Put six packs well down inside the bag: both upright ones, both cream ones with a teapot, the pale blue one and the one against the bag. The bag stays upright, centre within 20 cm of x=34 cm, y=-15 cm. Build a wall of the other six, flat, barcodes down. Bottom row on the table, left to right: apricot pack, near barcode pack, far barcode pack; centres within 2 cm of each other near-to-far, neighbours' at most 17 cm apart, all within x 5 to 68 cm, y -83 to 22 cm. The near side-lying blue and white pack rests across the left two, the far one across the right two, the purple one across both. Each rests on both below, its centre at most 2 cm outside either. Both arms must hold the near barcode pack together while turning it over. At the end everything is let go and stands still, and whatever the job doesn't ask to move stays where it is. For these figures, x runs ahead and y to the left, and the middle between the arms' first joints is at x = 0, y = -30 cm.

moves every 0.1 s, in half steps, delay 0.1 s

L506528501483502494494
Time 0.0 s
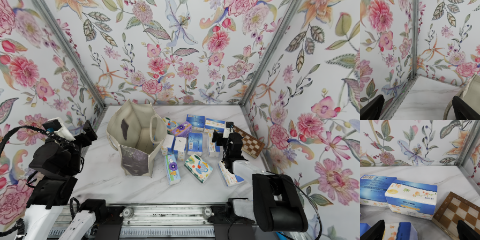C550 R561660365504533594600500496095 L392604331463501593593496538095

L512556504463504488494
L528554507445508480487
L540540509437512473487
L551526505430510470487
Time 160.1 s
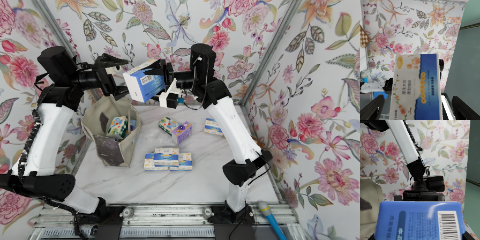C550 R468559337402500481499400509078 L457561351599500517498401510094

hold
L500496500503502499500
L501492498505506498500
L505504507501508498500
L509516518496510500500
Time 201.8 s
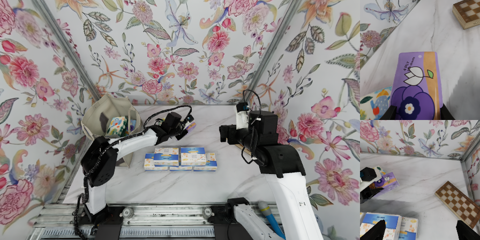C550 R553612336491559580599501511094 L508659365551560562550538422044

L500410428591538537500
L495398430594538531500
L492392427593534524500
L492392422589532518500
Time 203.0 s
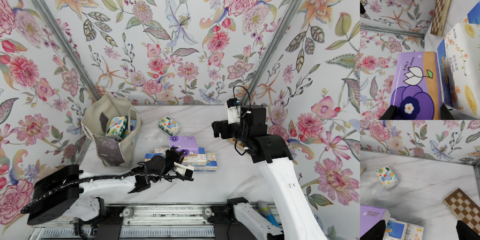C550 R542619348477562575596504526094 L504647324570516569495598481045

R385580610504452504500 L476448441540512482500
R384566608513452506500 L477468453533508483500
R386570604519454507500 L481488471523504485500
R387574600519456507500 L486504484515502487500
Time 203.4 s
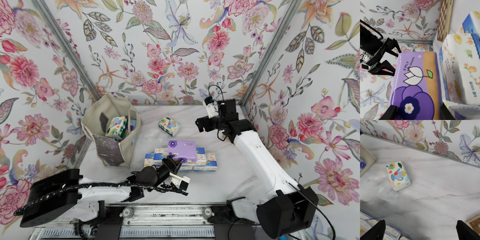C550 R525634365461564566588506547094 L502646316575505566497600495045

R395572591521460508500 L490518493510500489500
R401566582523464507500 L489520495509500491500
R413558571523468507500 L489516495506500492500
R420552561521472506500 L487512494506500492500
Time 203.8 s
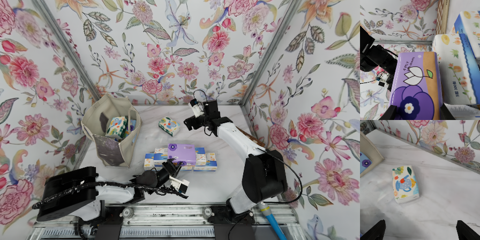C550 R510649378449561561579506561094 L502654316575506566496600496045

R439538546517478506500 L487504494506500492500
R454522535515482505500 L488502492505500494500
R471500522515488505500 L488498492504500496500
R481488515513490504500 L487496494
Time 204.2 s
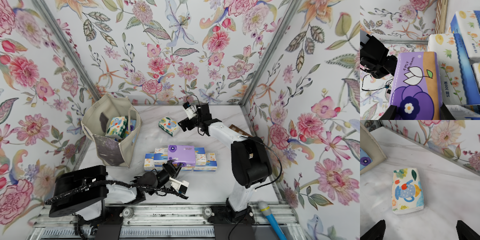C550 R504657383444558559575504567094 L502656316575504566498600497045

R486488506509492504500 L487496494
R487496503505492503500 L490496493
R490498502504494502500 L490496493
R490500502504494502500 L490496493
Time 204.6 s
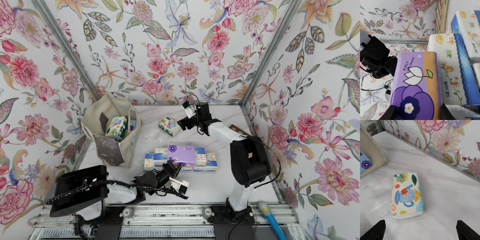C550 R503656384442555560574503568094 L502656316575503566498600497045

R493502501 L492496494
R493504501 L496496496
R496504500 L496496498
L498496499
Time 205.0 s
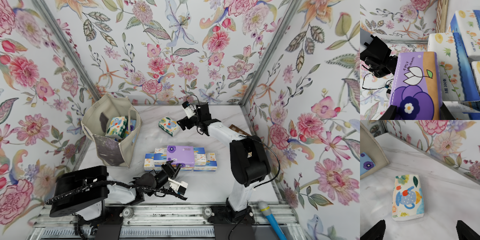C550 R502656384441554560572503569094 L501656315575502566498600498045

L500496500
L500496500
hold
hold
R485502504505492503500 L500498500500500500540
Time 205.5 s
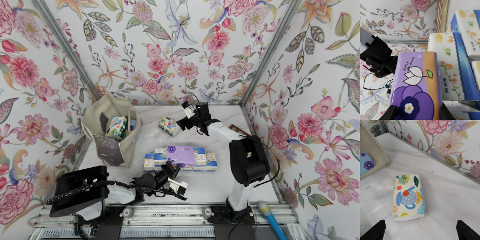C550 R502656384441554560572503569094 L501656315575502566499600498045

R468504506513484504500 L500498500500500500540
R445554502509476504500 L499498502500498500534
R431602495504472502500 L498500504500498500512
R440608495497478501500 L489500499500494500506
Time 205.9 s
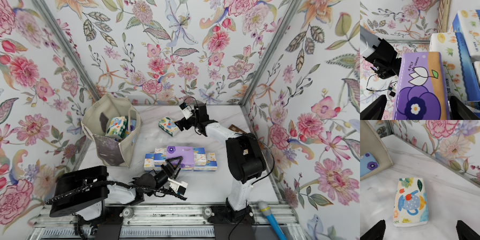C550 R495662386434551556565501576094 L501655315575501566500600499093

R457590496496484498500 L481498493499490497500
R480540499500492500500 L475510447488500496500
R494504504 L472516403478510491500
R498490504 L479488425460514469500
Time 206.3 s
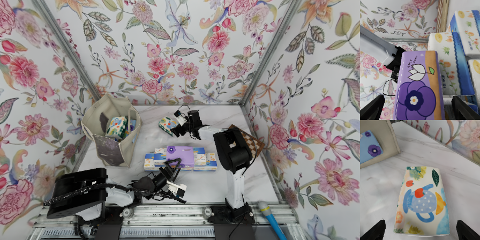C550 R490674385431553550560503580094 L498656307576502565500600496094

R499490502 L490462470445512453500
R502494501 L495444520433506442500
R502496501 L498442530427510439500
R502496501 L505444531423516439500
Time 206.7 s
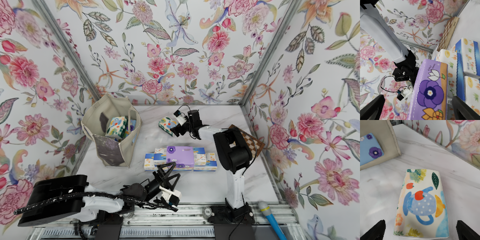C550 R489674385431552550560502580094 L495646305578495562528592472094

L507444530423520439500
L505442531421522443500
L502440532419524444500
L496438536418526446500
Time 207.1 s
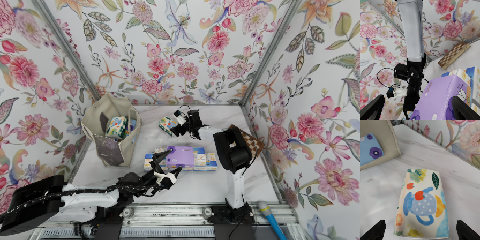C550 R489674385431552550559502580094 L494633311579488560552564444094

L492438538417526447500
L486442542416524454500
L481440547414524457500
L471434555413520459500
